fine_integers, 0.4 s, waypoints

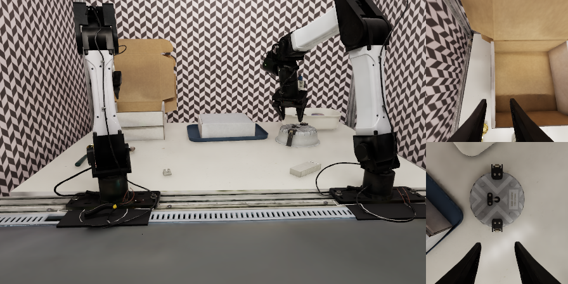R 373 -202 106, 28 -22 -93, -59 -81 1, 53. L 503 436 163, 57 3 -82, 9 -100 2, 36. Camera -633 101 340, 95 -3 -30, -4 -100 0
37343,-20155,10647,28261,-9239,5216,5308,50255,43638,16275,-29876,-1409,-9421,3585

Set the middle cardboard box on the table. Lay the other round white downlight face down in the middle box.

37255,-20349,11043,28195,-9261,5410,5420,50434,44376,15600,-29646,-1563,-9333,3538
